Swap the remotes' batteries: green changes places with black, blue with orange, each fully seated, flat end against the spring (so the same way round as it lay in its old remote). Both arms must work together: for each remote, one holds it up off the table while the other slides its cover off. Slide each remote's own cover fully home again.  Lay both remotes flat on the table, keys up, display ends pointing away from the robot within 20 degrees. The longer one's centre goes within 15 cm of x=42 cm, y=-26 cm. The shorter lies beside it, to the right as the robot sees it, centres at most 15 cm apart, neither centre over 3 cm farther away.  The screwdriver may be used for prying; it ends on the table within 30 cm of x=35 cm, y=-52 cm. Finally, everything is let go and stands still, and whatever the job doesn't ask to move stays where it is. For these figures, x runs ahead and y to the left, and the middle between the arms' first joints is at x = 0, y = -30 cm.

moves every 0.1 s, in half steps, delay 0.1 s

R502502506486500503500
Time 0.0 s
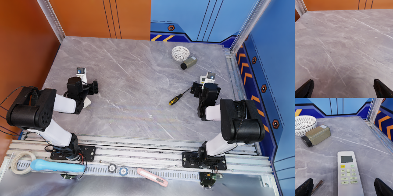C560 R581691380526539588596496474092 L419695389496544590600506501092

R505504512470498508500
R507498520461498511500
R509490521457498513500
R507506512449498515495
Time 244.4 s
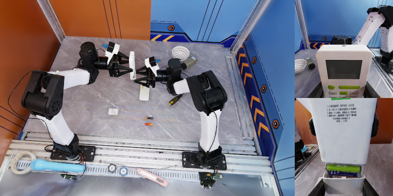C560 R486668374400500498498506600053 L486648375600500492492496400054

R497478492506518502490
R494480494506514502490
R490482497506508502490
R490480499506504500490
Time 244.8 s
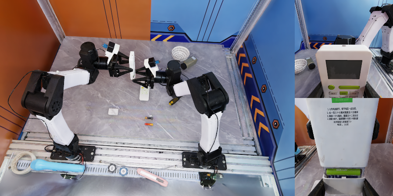C560 R485667375400500506506505600053 L486648376600500493493496400054

R490478501
R492468501
R494456502
R496456500 L502500496
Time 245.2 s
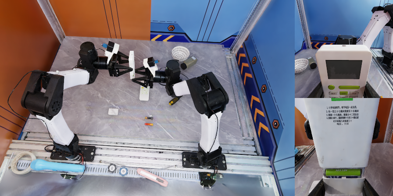C560 R485667376400501506506505600053 L486648376600500494494496400054

R498456498506502504490
R498458496508502503490 L504500496
R498460496508502503490 L502500496
R498462498508502503490 L502498496
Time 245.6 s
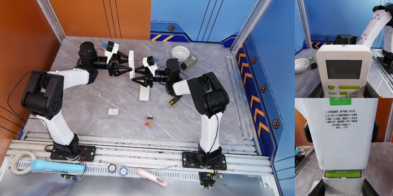C560 R484667376400501506506507600053 L485648377600500495495496400054

R498462498508502503490 L502500496
R498466498508502503490
R498478498506502504490
R498488498
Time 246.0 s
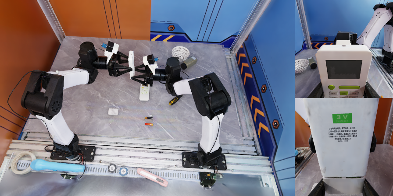C560 R484663376400501507507505600053 L485648376600500494494497400054

R498490498
R498490498
R498492498
R498494498
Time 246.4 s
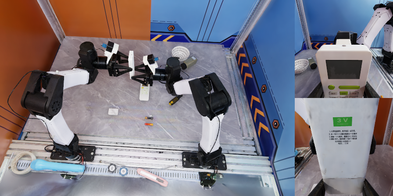C560 R484663376400500507507504600053 L485648376600500494494497400054

R500494498
R500494498 L500510500494500502490
R498494498 L498518500488500503490
R500496498 L496524502484500503490
R500496500 L496524502484500503490
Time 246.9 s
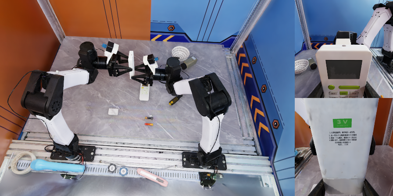C560 R484662376400500507507504600053 L485648376600500493493498400054

L494530502482500505490
L494536502480500505490
L492542503476500506490
L492546503474500508490
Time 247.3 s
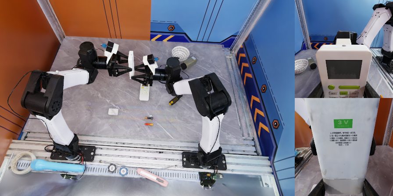C560 R484662376400500507507504600053 L485648376600500493493497400054

L492546503474498508490
R502496500 L492546503474498508490
R502494502 L492544503476498506490
R502492502 L492542503476498506490
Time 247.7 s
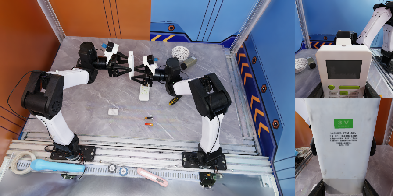C560 R484663375400500507507505600053 L485648376600500493493496400054

R502494502 L492542503476498506490
R502492502 L494542502476498506490
R502492502 L494542504476498506490
R502494502 L492542505476498506490
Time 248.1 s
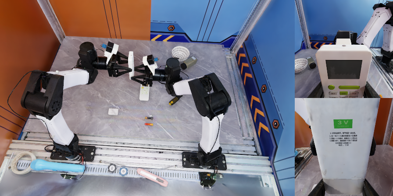C560 R484663375400500507507505600053 L485648376600500493493496400054

R502494502 L492542505476498506490
R502494502 L494542504476498506490
R502494502 L494542504476498506490
R502496502 L496532504482498505490
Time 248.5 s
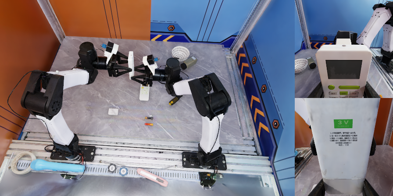C560 R484663375400500507507504600053 L485648376600500493493497400054

R502496502 L498526504486498505490
R504498502 L500520504488498503490
R504498502 L500514504490498503490
L502510504494498502490
R502500498 L502504504494498500490
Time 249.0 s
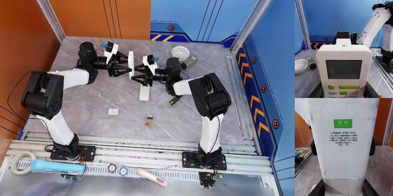C560 R484663375400499508507503600053 L485648376600500493493498400054

R502502498 L504500504498498500490
R502504498 L504500504
R504506498 L502504504494498502490
R504508500 L502506504494498502490
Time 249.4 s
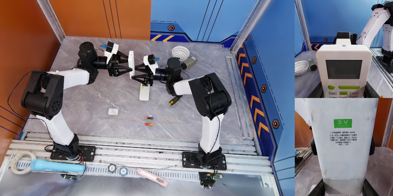C560 R485662376400499508507501600053 L486647376600499493493500400054

R502510498496498498517 L500506504492498503490
R502510498494498498517 L500506504492498503490
R502512498494498496512 L500506504492498503490
R500536498481498491500 L496500506
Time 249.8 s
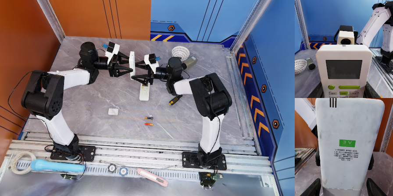C560 R485657375400495507507494600069 L486648375600500492492496400054

R500552500475500490500 L494496506
R498552502475500490500 L496492506
R500548502477500492500 L496492504
R500546502479500491500 L498492502
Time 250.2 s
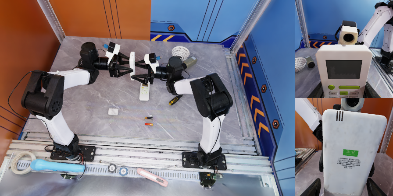C560 R485657375400496506507496600069 L486649376600501493493494400054

R500540502483500493500 L498492502
R500534500488500495500 L498492500
R500526500492500497500 L498492500
R500512500 L500492500
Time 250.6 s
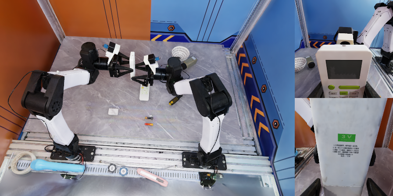C560 R485661375400499507507502600069 L486649376600501493493494400054

L500494500
L498494500
L500494500
L500496500
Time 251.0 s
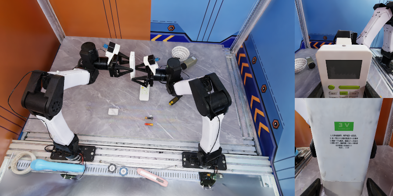C560 R485663375400500507507504600069 L486649376600500493493495400054

hold
hold
hold
hold
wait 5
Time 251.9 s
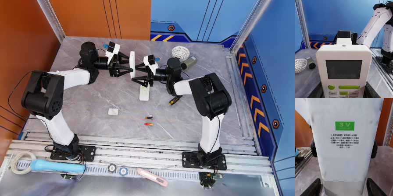C560 R485663375400499507507503600069 L486648376600500493493496400054

R516500499
R530500498
R544500497
R550498497
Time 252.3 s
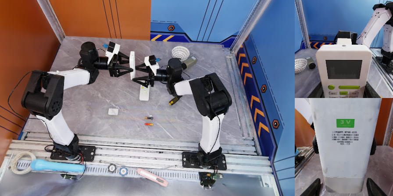C560 R488664375400500507507504600069 L486648376600500493493496400054

R559506486491508493500
R567516477483516485500
R549506479487514487500
R549510483485518483500
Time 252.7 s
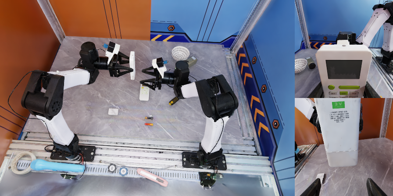C560 R496667374401504512512510599069 L486648376600500493493496400054

R555528484478522477500
R567540479468528472500 L496512502493490509490
R571536481468530470500 L492526505483482519490
R567536477466530468500 L488538507476474528490
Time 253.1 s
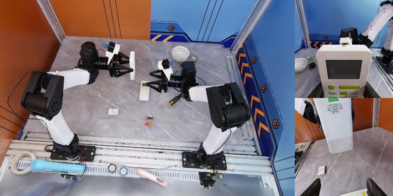C560 R505669371404515522525518595069 L486649376600502495495494400054

R562540474462530467500 L485550509472470532490
R562542472460530467500 L485564509466468536490
R564542470460530465500 L485574509463468539490
R566542467458530465505 L484572507463468539490
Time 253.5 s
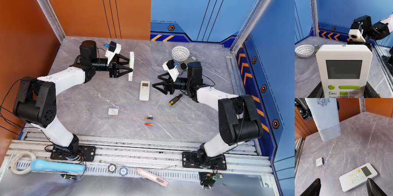C560 R515672369413535534544529585069 L484654378598518511514482403054

R566538467460530465505 L484566505465470538490
R562530470462530467500 L484562501467470538490
R558520474464530466500 L488560497468472536490
R555514476466530466500 L488558495468472536490
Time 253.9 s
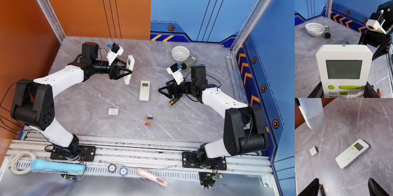C560 R523678365424553537560535572074 L481661380591535521531472409054

R553512476466530468500 L486556497466470536490
R550512475464532468500 L484554499466468536490
R546512471464532468500 L482552499466468536490
R542510471464532468500 L482556497464468534490
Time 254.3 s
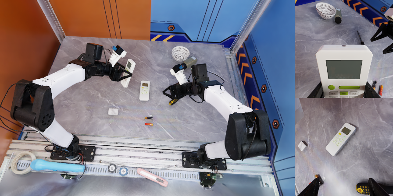C560 R530681362439571537575535556074 L479667380580553528549468419054

R538508469466530468500 L482560497462468535490
R536506471466530468500 L482566497460466537490
R538510471464532468500 L482574497458466537490
R536514471462532469500 L480580495459466539490
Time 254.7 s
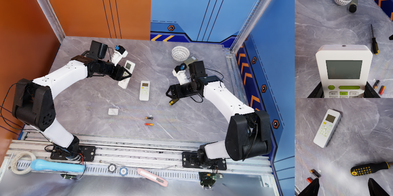C560 R535683360456584533587531538074 L477671382566568531566468432054

R536520467460532467500 L478580494459466539490
R534518466460532467500 L477578492459466539490
R534516466462532467500 L475576490458464537490
R536514466462534467500 L475576488459464539490
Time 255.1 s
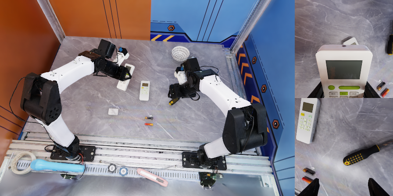C560 R539686357474594522595522520074 L475678383549582529580471448054

R536514464462534467500 L473576486459464539490
R534512464462534467500 L473576484459464539490
R533510462462532465500 L471576480457464541490
R528504466470524474500 L468576476457464541490
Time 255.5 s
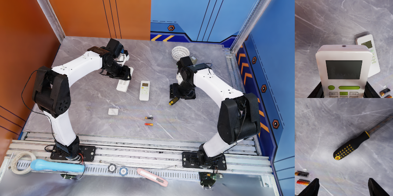C560 R542689355490599509599510502074 L474685385531592523591478466054

R522498468479514481500 L468576474457466541490
R516494473487508489500 L468582470455466543490
R511490479491504493500 L468584468457466543490
R509490483492500495500 L469572464462474535490
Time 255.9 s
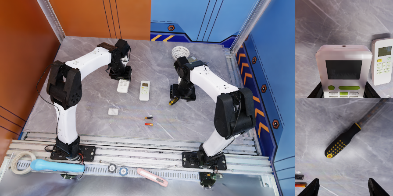C560 R544690354498600502600503493074 L472694387512599511598489485054

R507490483492500495500 L471566458470482528490
R505492486494498496500 L473558460477488520490
R503498488496498496500 L480556465481492517490
R503500492 L482560467481496515490
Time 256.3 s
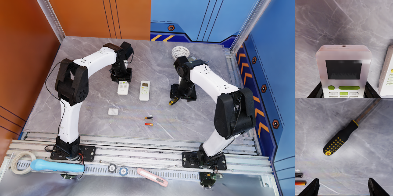C560 R544689352499600500600501493074 L471698386506600506600494492054

R502500496 L481564463481496515490
L481562463481498515490
L481560463481498515490
L483562463481498513490
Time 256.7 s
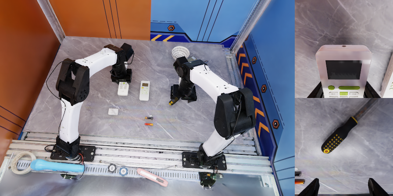C560 R545689351500600499600500493074 L470700386505600506600495493054

L483564463481498513490
L483562461481498513490
L483554461481498513490
L483550461483498513490
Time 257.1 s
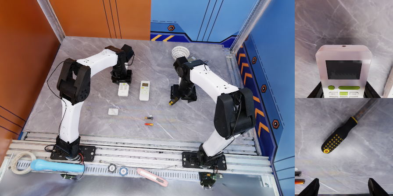C560 R545689351500600499600500493074 L470703387505600506600495494054

L481546461483498513490
L481546459481498513490
L481544459481500513490
L486538465483500513490
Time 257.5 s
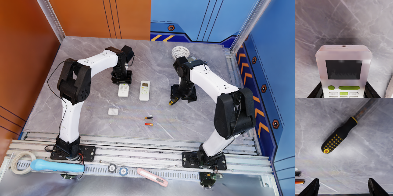C560 R545689351500600499600500493074 L470705386504600505600496494054

L486526471487500511490
L491510483492500507490
L491506487494498502490
L493506486494500502490
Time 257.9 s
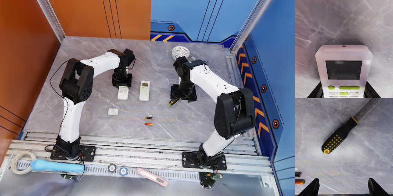C560 R545689352500600499600500493074 L469708384501600501600499494054

L493506488494500502523
L493504488494500502523
L493504488494500502520
hold
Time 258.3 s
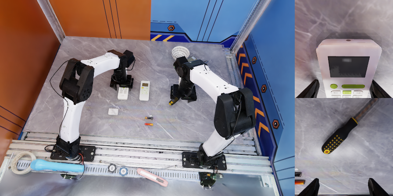C560 R545689352500600499600500493074 L468709381499600497600501494076

L505496510
L505496510
L505496510
L505496510
L505494510
L505492510
L507478508
L507466508
L507442508
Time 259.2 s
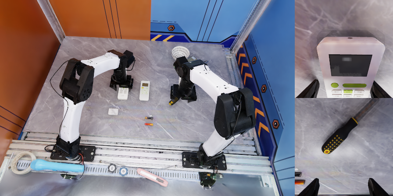C560 R545689352500600499600500493074 L468708381499600497600501494076

L502422506
L481428483502500498495
L455442457502500498495
L448454447
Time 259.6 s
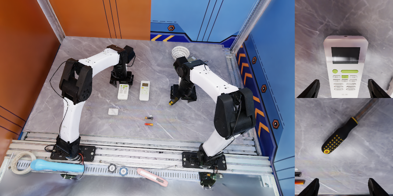C560 R545689352500600499600500493074 L467702380498600496600502494072

R475500516 L445452452506502498495
R450502533 L450454465510502495495
R431502549502502500500 L447460461508502495500
R424506557502506500500 L445460462508502495494
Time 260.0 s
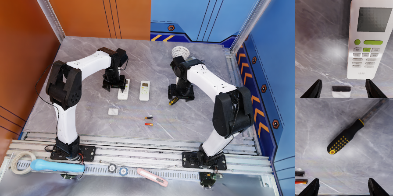C560 R539689355500600500600500496074 L458697370497600494600502495067

R428506555502508500500 L445462464510504495494
R430506555504508500500 L447464461510504495500
R430506555502508498500 L447466461510504495495
R429506553502508498500 L445466462510504495495
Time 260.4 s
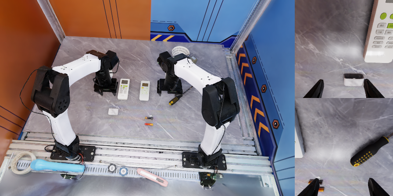C560 R528690362499600502600501497074 L450694364498600494600502496061

R431508553500508498500 L445468462510504495500
R433510551500508496500 L462476475508506497500
R433510549500508496500 L481482487506506498500
R439512544500508496500 L494490496504506500500
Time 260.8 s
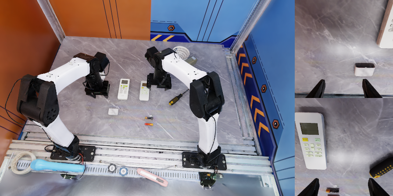C560 R515690371498600505600502496074 L443690358500600497600500496057

R460512529498508494500 L494492496
R469512522498508494500 L494492498
R475512522496508494500 L494492496
R474512524498506494500 L494492498
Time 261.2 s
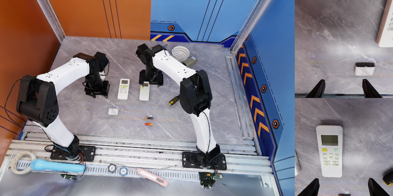C560 R506690376498600506600502495074 L443690358500600497600500495057

R475514520498506494500 L496494498
R483514511496506494500 L496494500
R487514511496506494500
R491514511498506496500
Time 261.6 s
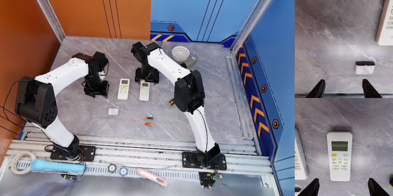C560 R502690379499600507600502495074 L443689358500600498600500494057

R491516511498504496500
R491516511498504496500
R487514513498504496500
R493516511498504496500
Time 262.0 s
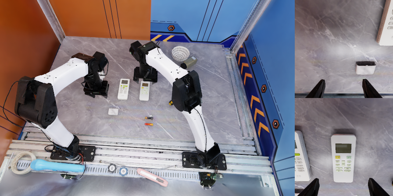C560 R500690380499600507600502495074 L442689358500600498600500494057

R498516504496504494500
R502516502496504494500
R502514504498504496500
R502516504498504496500
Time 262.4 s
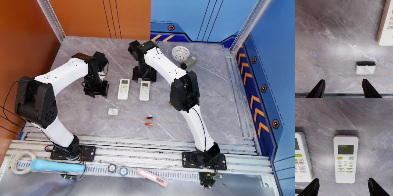C560 R499690381499600507600501495074 L442689358499600498600500494057

R502516502498504496500
R502514502
R500510502
hold
